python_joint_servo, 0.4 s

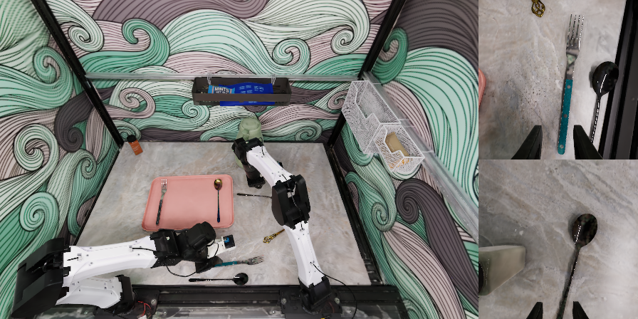R joints 26 136 124 -82 16 109, 423 -151 81, 8 -27 -96, -99 -13 -5, 32. L joints -64 77 41 -23 6 10, 124 6 79, 14 -52 -84, -97 -23 -1, 33. Camera -116 -58 877, 65 -1 -76, -1 -100 1
right.servo_j([0.453, 2.367, 2.172, -1.434, 0.278, 1.908])
right.gripper.move(0.032)
left.servo_j([-1.114, 1.342, 0.722, -0.393, 0.109, 0.183])
left.gripper.move(0.033)

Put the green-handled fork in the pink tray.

right.servo_j([0.432, 2.373, 2.148, -1.467, 0.239, 1.955])
right.gripper.move(0.033)
left.servo_j([-1.149, 1.389, 0.747, -0.402, 0.142, 0.216])
